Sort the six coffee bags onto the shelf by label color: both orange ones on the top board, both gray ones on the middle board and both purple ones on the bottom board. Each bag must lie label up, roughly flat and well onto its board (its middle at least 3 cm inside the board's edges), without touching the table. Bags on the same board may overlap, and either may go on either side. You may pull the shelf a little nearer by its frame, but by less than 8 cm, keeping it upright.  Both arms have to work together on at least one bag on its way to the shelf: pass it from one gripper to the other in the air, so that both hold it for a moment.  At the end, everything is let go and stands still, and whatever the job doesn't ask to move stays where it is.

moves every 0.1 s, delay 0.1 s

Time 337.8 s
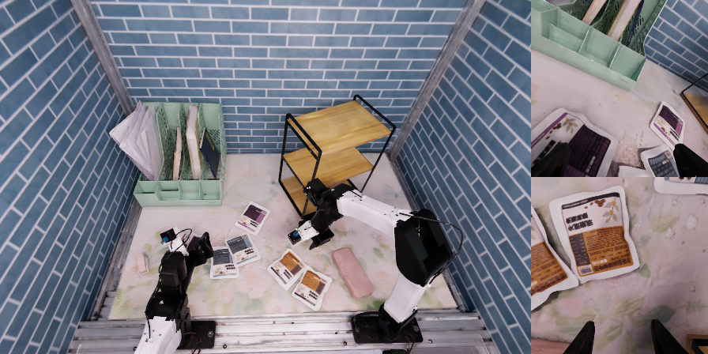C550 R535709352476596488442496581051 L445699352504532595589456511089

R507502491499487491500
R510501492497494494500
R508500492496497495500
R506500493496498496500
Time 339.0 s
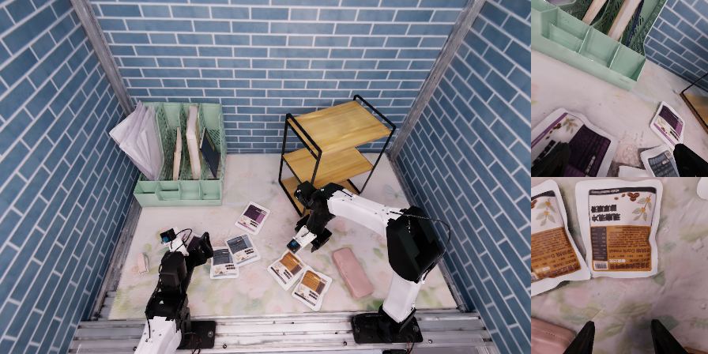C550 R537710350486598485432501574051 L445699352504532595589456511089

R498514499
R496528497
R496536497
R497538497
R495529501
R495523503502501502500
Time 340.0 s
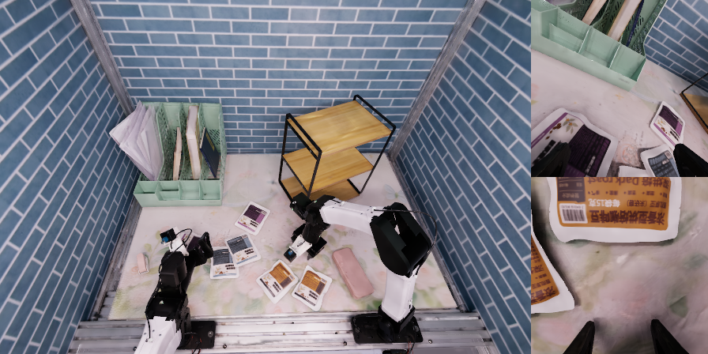C550 R534723347487598485431502572051 L445699352504532595589456511089

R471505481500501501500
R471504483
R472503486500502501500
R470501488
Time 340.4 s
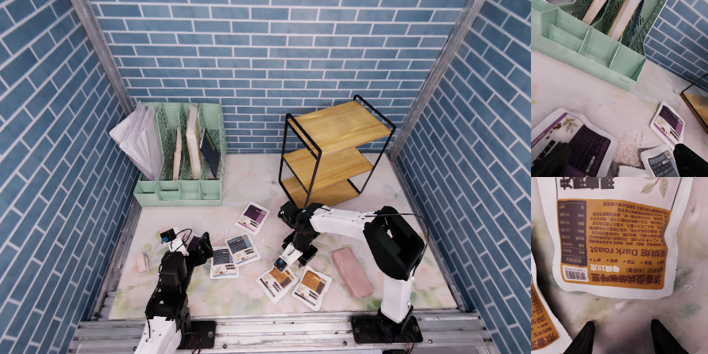C550 R526724341488598484429502570051 L445699352504532595589456511089

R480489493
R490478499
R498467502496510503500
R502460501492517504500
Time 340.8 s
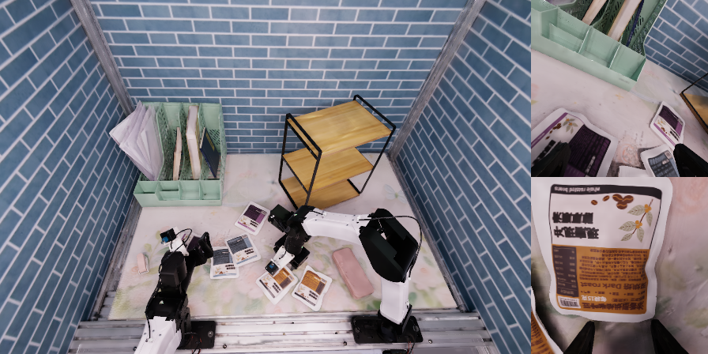C550 R520721339487598484429502571051 L445699352504532595589456511089

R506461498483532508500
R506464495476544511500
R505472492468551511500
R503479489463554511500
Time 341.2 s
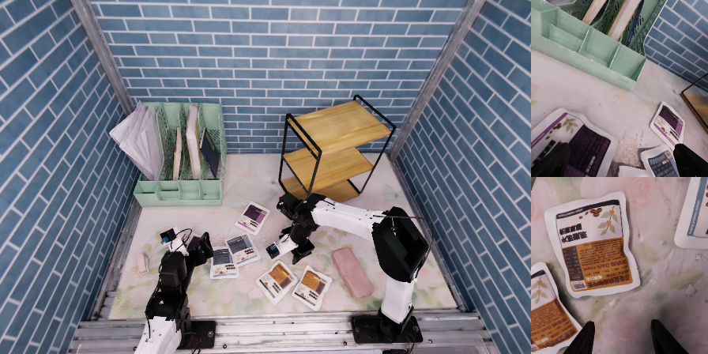C550 R523712342473593476458512590051 L445699352504532595589456511089

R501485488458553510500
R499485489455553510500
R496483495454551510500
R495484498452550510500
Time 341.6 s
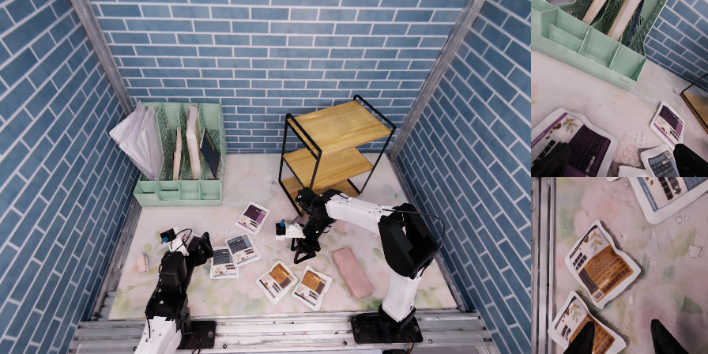C550 R527710340452578460507548587051 L445699352504532595589456511089

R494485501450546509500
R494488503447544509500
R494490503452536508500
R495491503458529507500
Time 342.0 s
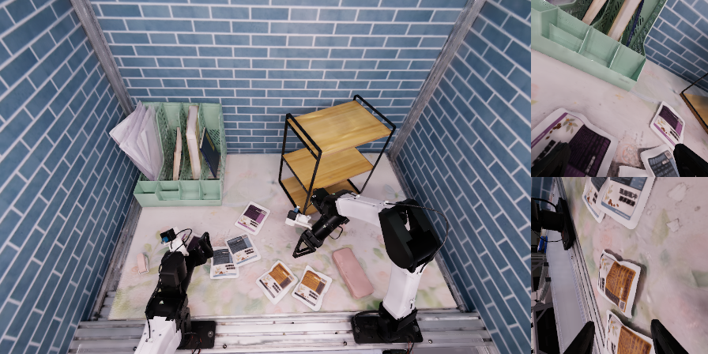C550 R528708342429555456536582545051 L445699352504532595589456511089

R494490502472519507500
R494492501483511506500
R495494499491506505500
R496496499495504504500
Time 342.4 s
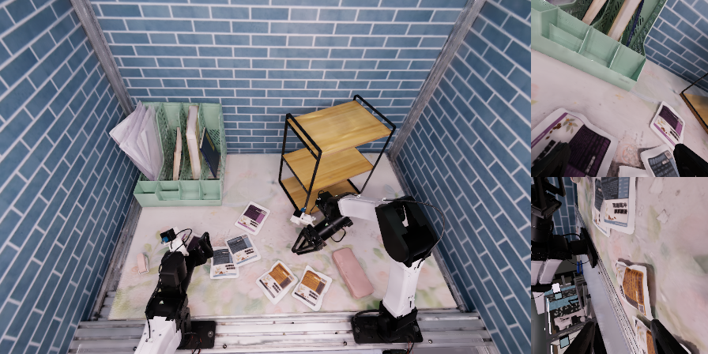C550 R527706342422544456539590522051 L445699352504532595589456511089

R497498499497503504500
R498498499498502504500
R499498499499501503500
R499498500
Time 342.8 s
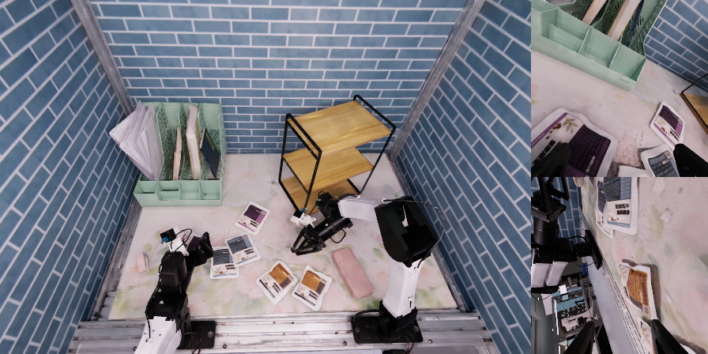C550 R526706342420541456537591518051 L445699352504532595589456511089

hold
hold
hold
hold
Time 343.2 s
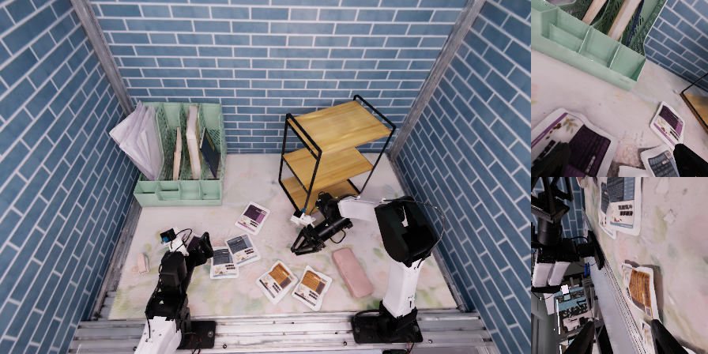C550 R526706342419540457536591518051 L445699352504532595589456511089

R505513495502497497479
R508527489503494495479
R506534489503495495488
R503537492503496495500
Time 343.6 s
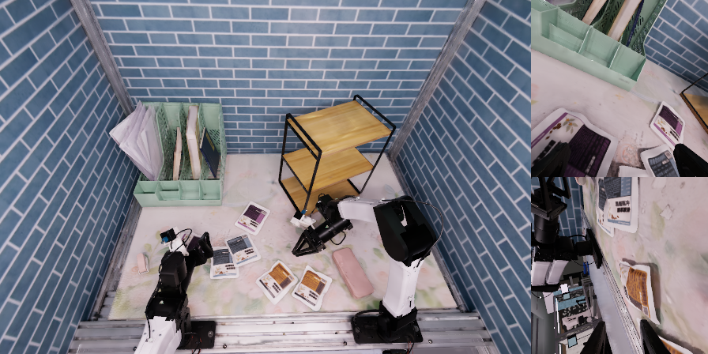C550 R527710340421541455537591518030 L445699352504532595589456511089

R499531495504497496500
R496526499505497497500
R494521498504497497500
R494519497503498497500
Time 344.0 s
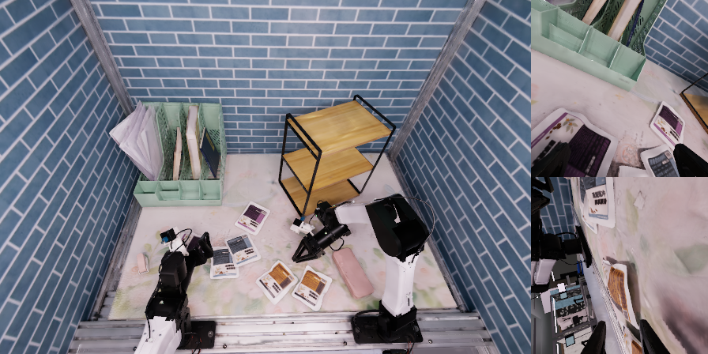C550 R527717339422542455537591520030 L445699352504532595589456511089

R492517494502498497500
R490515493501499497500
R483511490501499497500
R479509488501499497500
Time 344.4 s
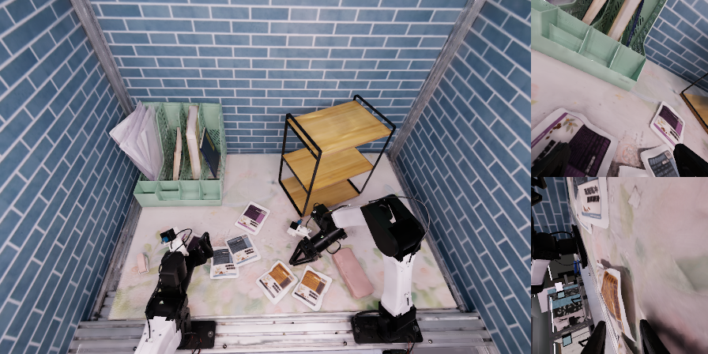C550 R524720337422543454538590520030 L445699352504532595589456511089

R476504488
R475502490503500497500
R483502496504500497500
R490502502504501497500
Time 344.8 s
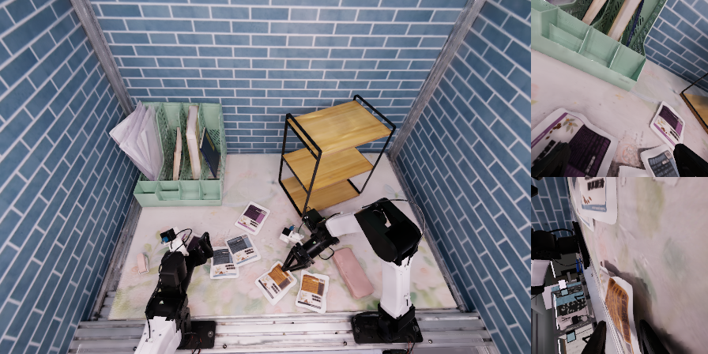C550 R517721331423541451537591518029 L445699352504532595589456511089

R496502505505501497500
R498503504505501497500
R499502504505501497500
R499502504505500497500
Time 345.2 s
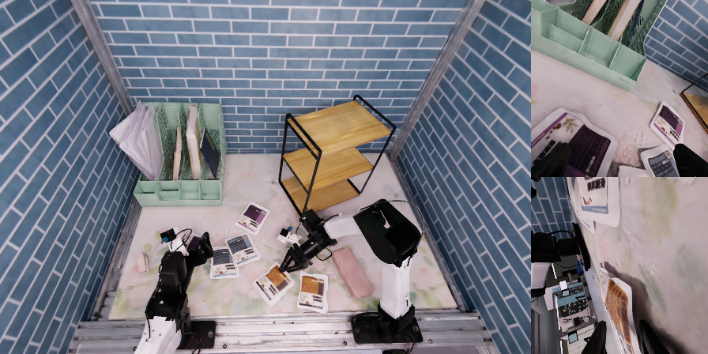C550 R516721331422541452538591517029 L445699352504532595589456511089

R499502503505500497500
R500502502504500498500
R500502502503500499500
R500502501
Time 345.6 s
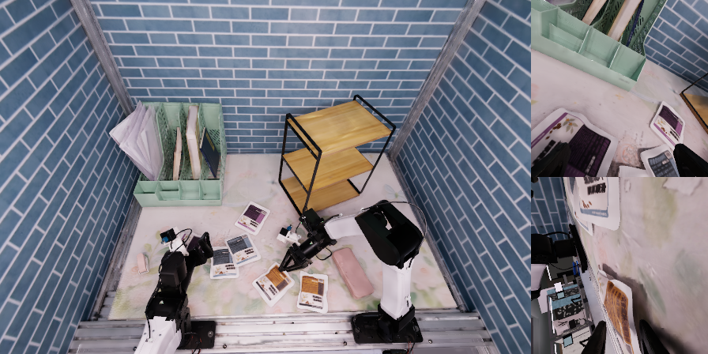C550 R516721332423545454539589521029 L445699352504532595589456511089

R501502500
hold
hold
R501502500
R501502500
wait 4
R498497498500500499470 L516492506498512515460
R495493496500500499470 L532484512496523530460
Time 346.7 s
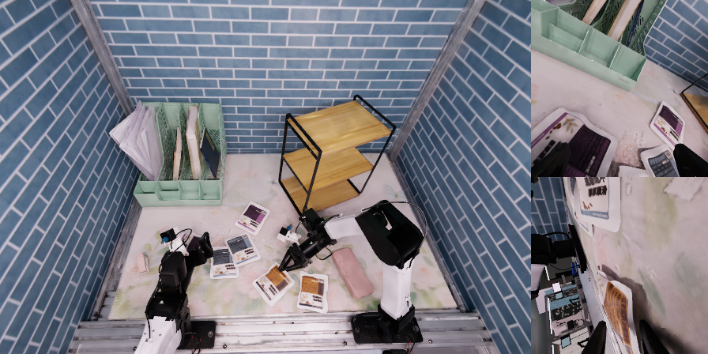C550 R516721332424546455540589522011 L445700352504534594590458511070

R492482495499500501488 L541475516497531539460
R491475494499500500494 L541465519502533541480
R500458499497503502500 L525473513505523530490
R510443504495506504500 L513485506504514519500
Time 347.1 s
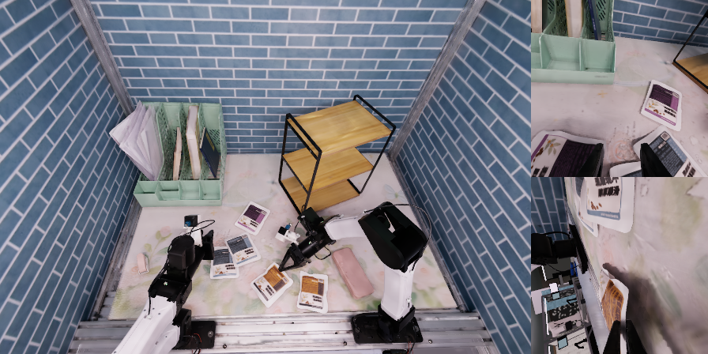C550 R514716332423546455539589524003 L457694357519543588598492483030

R524429510493513506500 L504494501502507510500
R534419515492519509500 L503494500502504505500
R541415516491523512500 L503491501502503502500
R543416512489524514498 L503491502502502501500
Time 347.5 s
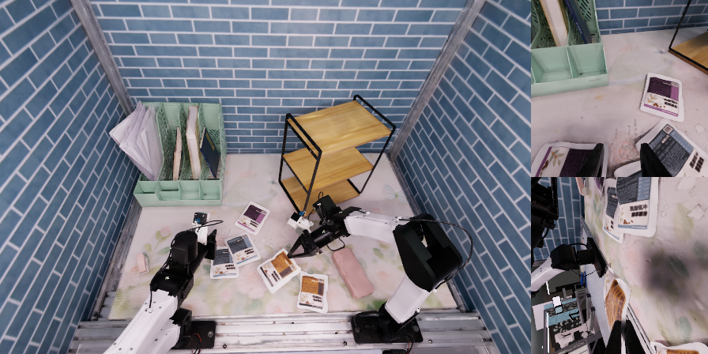C550 R525696339414544472540590519002 L457695356519546587598500479030

R544419511488524515498 L503491502
R545421511488525516498 L502491502
R546422512490525516498 L502494501
R545421513492525517498 L501497501
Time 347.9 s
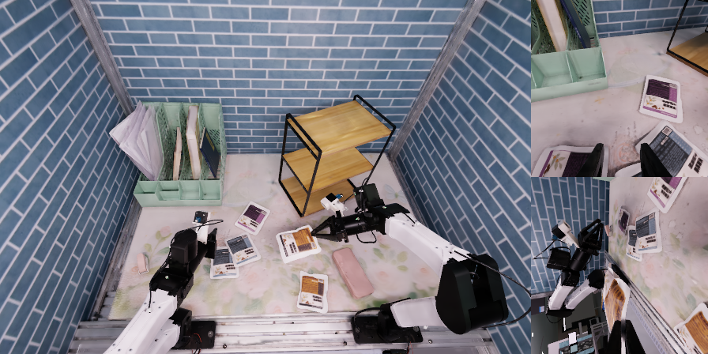C550 R541675347406535501535594505002 L458693357520544587597500477030

R545418516495526517498
R545416518497526517498
R545416521499526516498
R545417524502526515498
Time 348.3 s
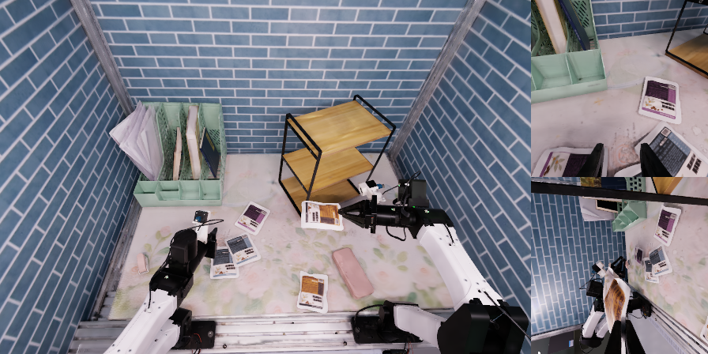C550 R559655355409526533524597492002 L458693357520544587597500477030

R545420530504527513498
R544421534505528511498
R543425544505531507498
R542428551504533503498
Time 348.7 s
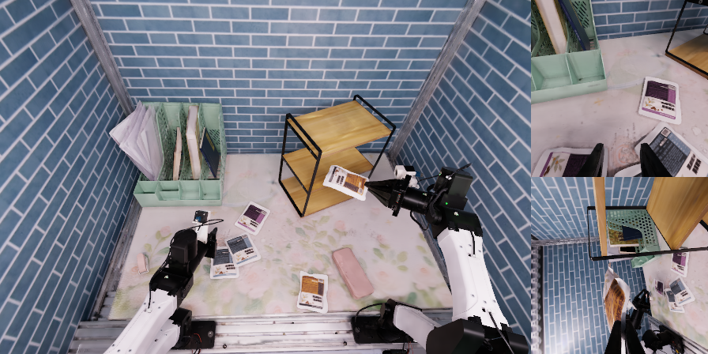C550 R574636366423518562512598487002 L458693357520544587597500477030

R537444564501535500498
R533458573497536497498
R522479579493534496498
R517491581489534494498
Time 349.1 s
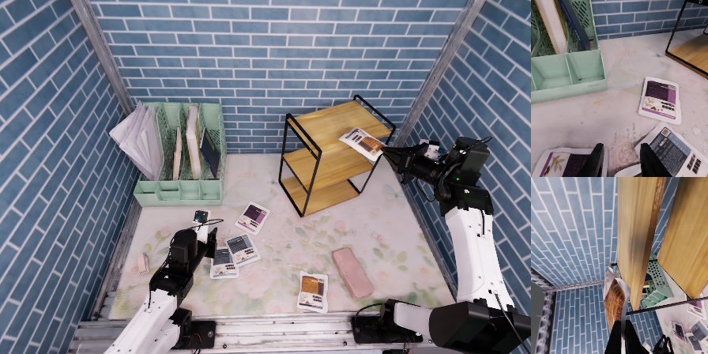C550 R582624389448523582511597479002 L458693357520544587597500477030

R515503567489530496498
R514506553490526496498
R514507535494520498499
R510502526497515499498
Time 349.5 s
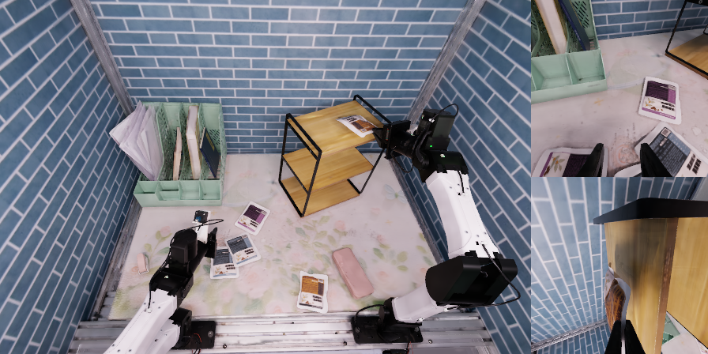C550 R584630409472539588511592463002 L458693357520544587597500477030

R505503517500510500499
R503506513501507501499
R502506509501505502499
R501505507501503502498
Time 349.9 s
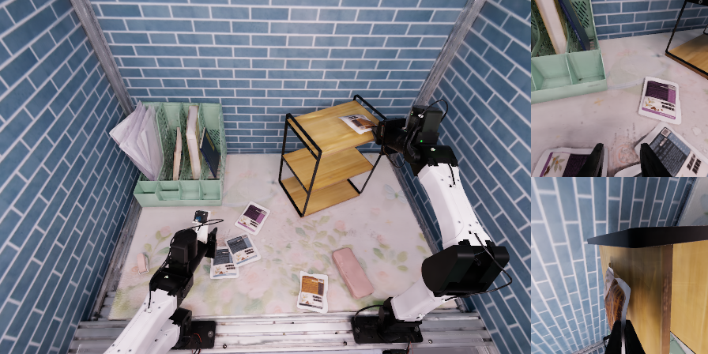C550 R586632413480539590509592462002 L458693357520544587597500477030

R500504505
R499503503
R498503503
R498503503
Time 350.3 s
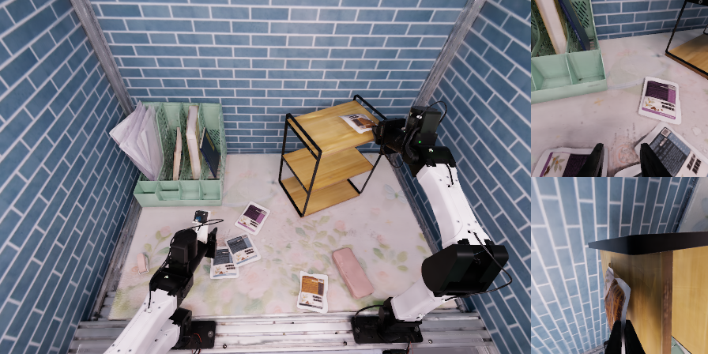C550 R586632413481539590509592462002 L458693357520544587597500477030

R498503503
R498503502
R498503501
R498503500
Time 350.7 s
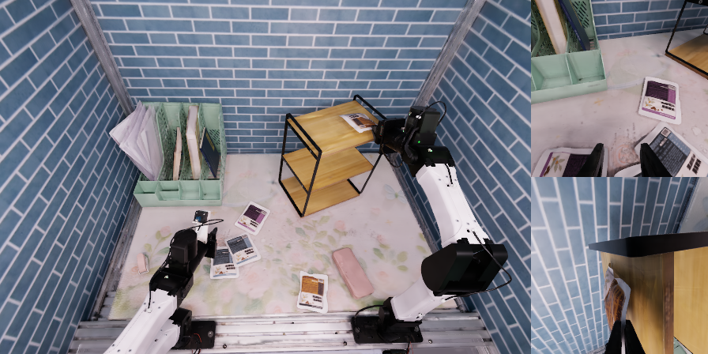C550 R586632414482539590507592462002 L458693357520544587597500477030

R498503500
R498502500
R498502500
R498502500
R498502499
R499502499
R499502499
R499502499
R499502499
R499502499
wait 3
R500502499499500500529 L506507504490507503470
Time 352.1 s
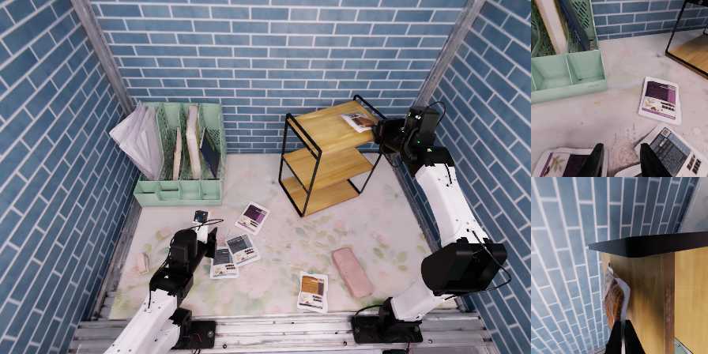C550 R586632414481538590507592462002 L458693357520544588597500477030

R500501499499500500528 L513514508481514506470
R503498487500500500519 L521523511470521512489
R506491474 L525536508463527516500
R508486453503498497500 L526541502460530521500
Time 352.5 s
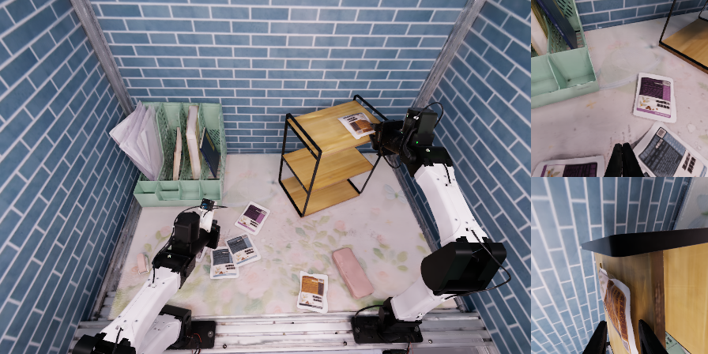C550 R586635412481540589507591460028 L463694365528563572593501463000

R508480436503496495500 L525543496459532523500
R495490437509484479500 L523541492460532527500
R480497444518472465500 L522542488460532529500
R467508455527463454500 L514540482464528529500
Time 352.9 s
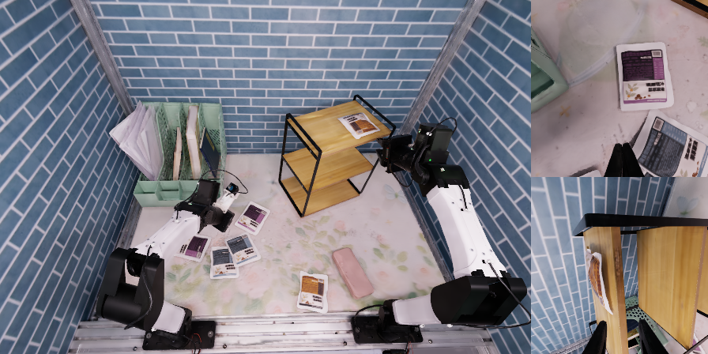C550 R585639392477545586523589460028 L473703373527589537578502437000

R461509466534459449500 L504535478469523528500
R456506475541457447500 L493525473477515521500
R455500481546456446500 L488516473484509514500
R456499487549456446500 L485511474488505509500
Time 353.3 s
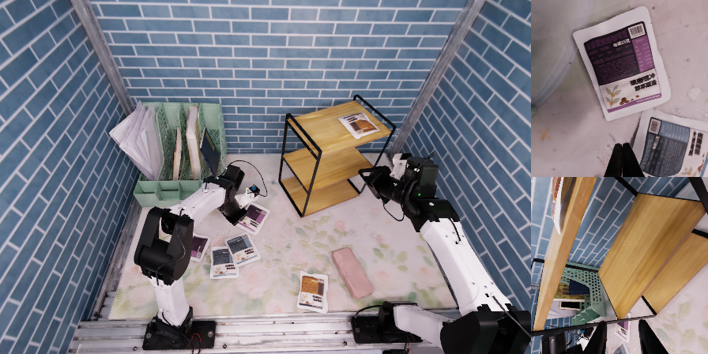C550 R572656380459545579571570496028 L477709373515598516565502424000

R456501491550457447500 L488509479491503507500
R455505494552458448500 L491508483492502505500
R455508496552458449500 L492507484493502505500
R456510500554458451500 L493507486494501504500
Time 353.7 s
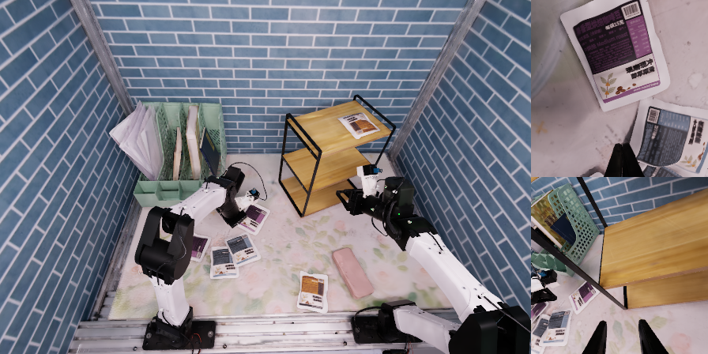C550 R558670374444544570583523551028 L476710371512599512563502422000

R456513504554458453500 L495506490495501503500
R456517505555458455500 L497505493497500502500
R454518505556457457500 L498505496
R454517507557456460500 L499504498
